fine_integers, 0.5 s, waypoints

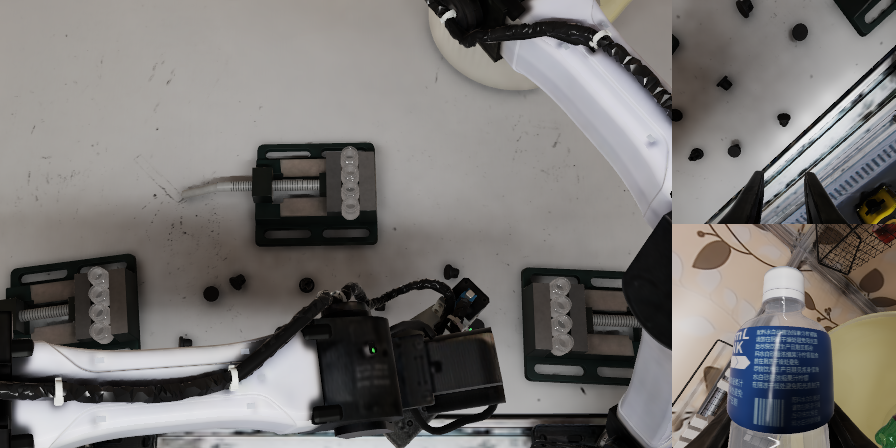R 514 -193 383, 77 -64 -4, -39 -43 -82, 58. L 70 -50 121, 16 -18 -97, -73 -69 0, 28. Camera -34 3 878, 33 1 -94, 0 -100 -1
51415,-19295,38339,-14527,15675,-20454,5773,7042,-4979,12071,27779,-11950,3333,2777

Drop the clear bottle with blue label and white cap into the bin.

53512,-20335,40341,-13763,15234,-20049,1774,7040,-4974,12075,27785,-11944,3354,2762
